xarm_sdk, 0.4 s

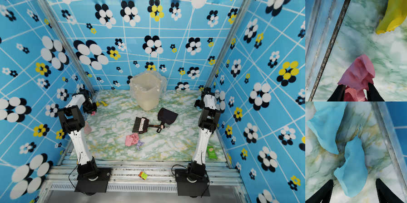R 533 -492 17, 25 -11 -96, -42 -91 0, 74. L 463 464 40, 13 7 -99, 45 -89 0, 36. Camera -116 -71 874, 65 2 -76, 2 -100 -1
right.set_servo_cartesian([533.2, -492.1, 17.3, -179.8, -16.1, -25.1])
right.set_gripper_position(670)
left.set_servo_cartesian([463.0, 463.8, 40.2, -179.9, -8.5, 27.0])
left.set_gripper_position(326)

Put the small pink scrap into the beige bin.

right.set_servo_cartesian([490.0, -475.4, 86.6, -179.5, -16.3, -25.1])
left.set_servo_cartesian([454.6, 411.7, 128.8, -181.1, -16.1, 20.7])
left.set_gripper_position(299)
